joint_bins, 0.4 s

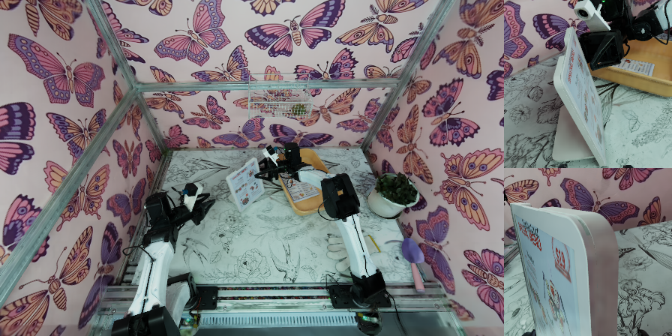R joints 21 145 109 14 -80 -6, 470 54 141, -20 98 -5, 95 18 -27, 57. L joints 15 52 31 -7 58 24, 281 228 222, 67 -71 -24, -73 -69 1, 34. Camera -118 68 880, 64 1 -77, -1 -100 -1

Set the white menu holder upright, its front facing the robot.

128 128 128 127 128 128 62 128 128 128 128 128 128 94
